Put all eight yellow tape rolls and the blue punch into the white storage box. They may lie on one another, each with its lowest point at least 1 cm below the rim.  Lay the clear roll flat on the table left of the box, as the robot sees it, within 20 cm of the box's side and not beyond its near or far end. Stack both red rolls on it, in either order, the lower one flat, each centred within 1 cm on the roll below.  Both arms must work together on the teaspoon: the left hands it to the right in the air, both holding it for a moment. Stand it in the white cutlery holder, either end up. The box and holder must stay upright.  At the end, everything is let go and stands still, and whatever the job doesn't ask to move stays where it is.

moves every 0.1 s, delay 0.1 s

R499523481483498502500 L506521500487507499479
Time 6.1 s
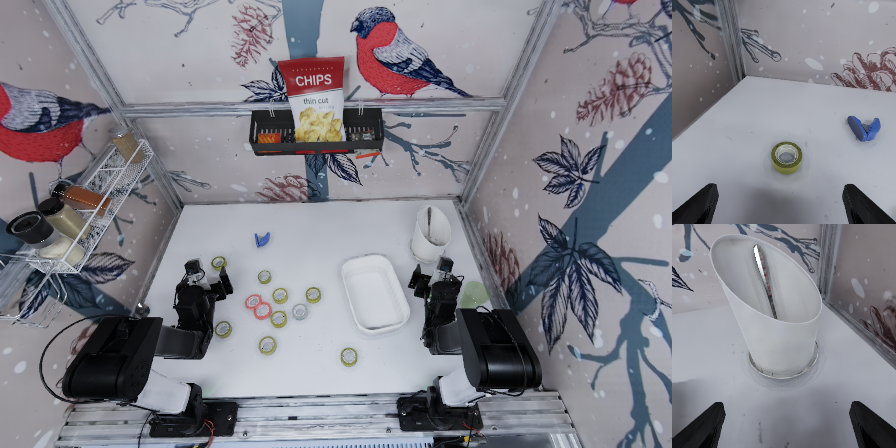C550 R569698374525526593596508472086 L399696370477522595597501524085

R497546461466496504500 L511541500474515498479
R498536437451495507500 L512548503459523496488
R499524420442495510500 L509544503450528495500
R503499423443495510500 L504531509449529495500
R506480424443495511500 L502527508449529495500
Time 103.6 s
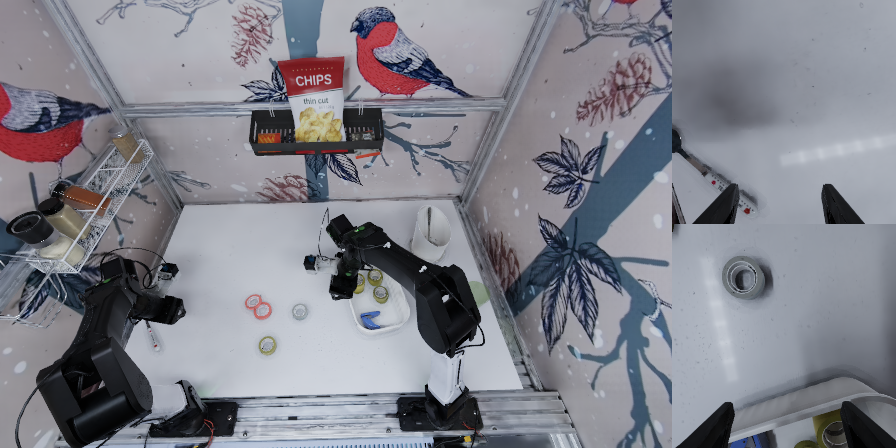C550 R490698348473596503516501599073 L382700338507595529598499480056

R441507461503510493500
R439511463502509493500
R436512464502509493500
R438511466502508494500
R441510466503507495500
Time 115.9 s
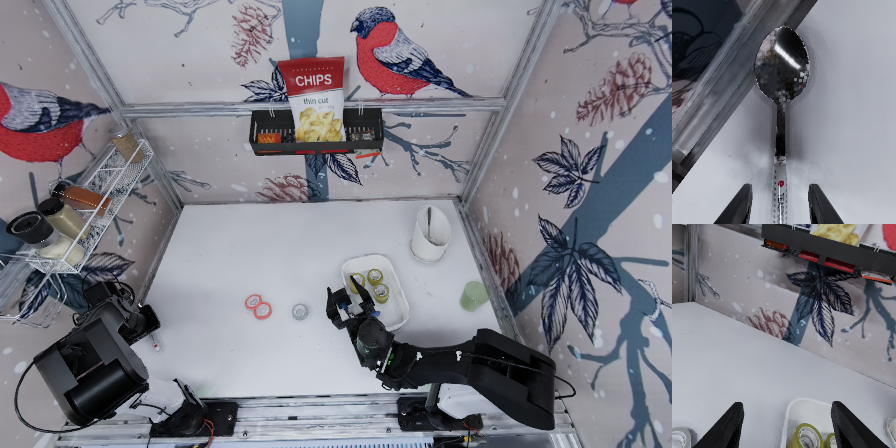C550 R496672347468499595592474530059 L360718331483595524579499562037

L499507501
L499503502
L499502501
hold
hold
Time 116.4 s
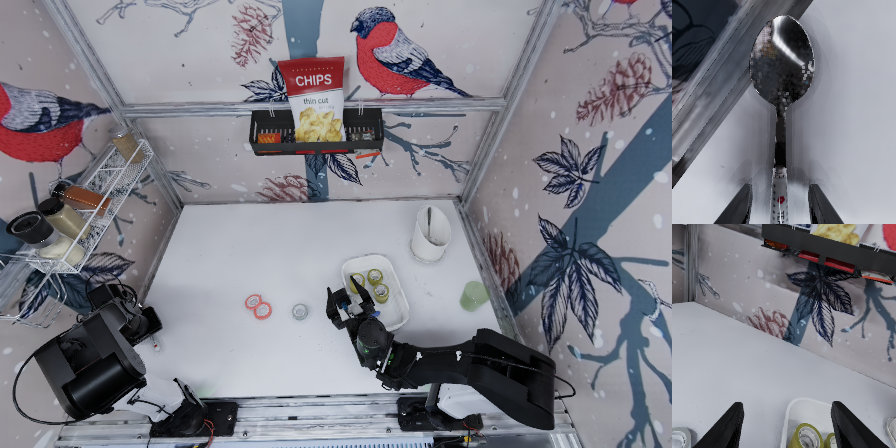C550 R496672347468499595592474530059 L359719332482595525579499562037

hold
hold
L501501499
hold
hold
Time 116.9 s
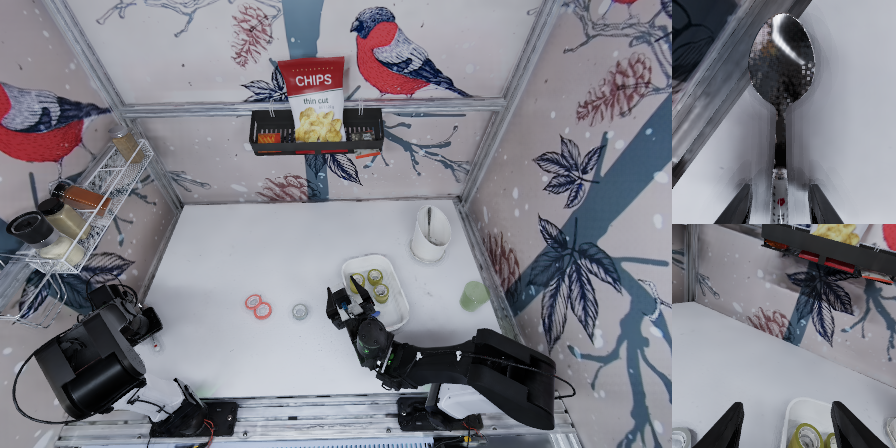C550 R496672347468499595592474530059 L359719332482595525579499561037

hold
L500500500500500500462
L500500500500500500462
L500500500500500500484
L500500500500500500489
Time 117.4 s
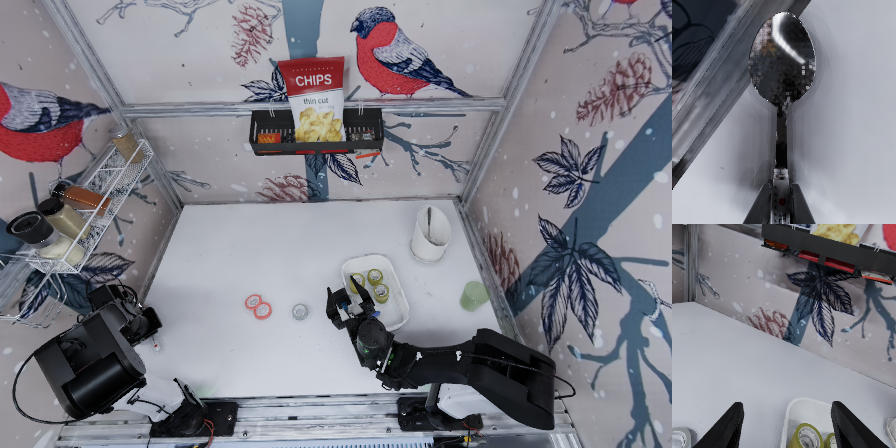C550 R496672347468499595592474530059 L359720332482595525579499561011

L500500500500500500489
L500500500500500500489
L506494495498499498490
L512488490496498496490
L531476493496497494490
L548464498497496493490
L563459511500498492490
L570461518501497491490
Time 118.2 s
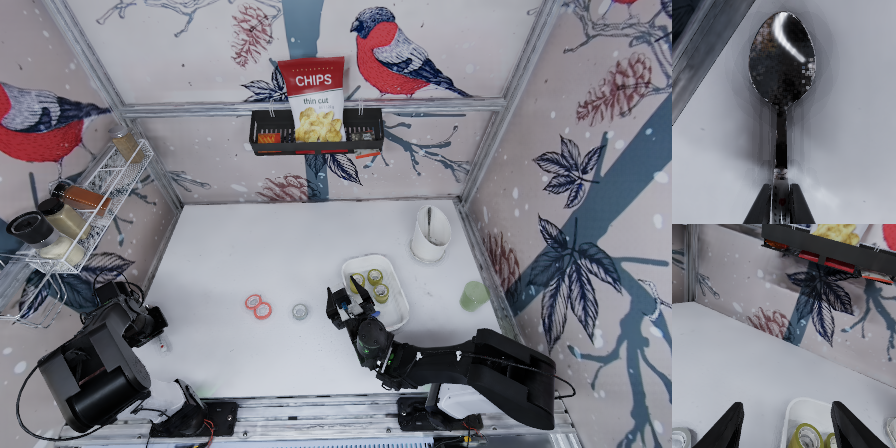C550 R496672347468499595592474530059 L369714331487597522580497560011

L575468518501497489490
L578473517500497487490
L579473518500497486490
L579472520501497485490
L580472522501498483490
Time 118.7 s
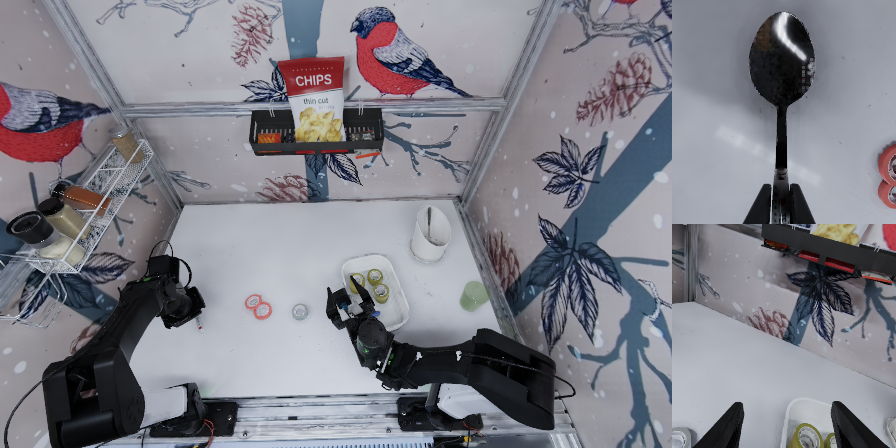C550 R496672347468499595592474530059 L400704340500597524584487553011

L580474521500499482490
L581476520499499482490
L583475520499500482490
L583474520499501482490
L583473521499501482490
